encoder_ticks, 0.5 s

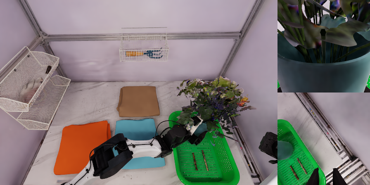R joints -57 61 78 -76 -13 -18, 160 -471 275, 46 -31 -83, -57 -82 -1, 19. L joints -65 139 97 37 -6 0, 312 -298 140, 53 -84 -10, -85 -53 0, 80. Camera -51 -23 807, 66 4 -75, 2 -100 -3
1401,2737,2936,1179,1903,1842,19,1313,3630,3151,2470,1978,2051,80

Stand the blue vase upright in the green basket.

1401,2737,2936,1179,1903,1842,20,1313,3632,3154,2474,1977,2053,93
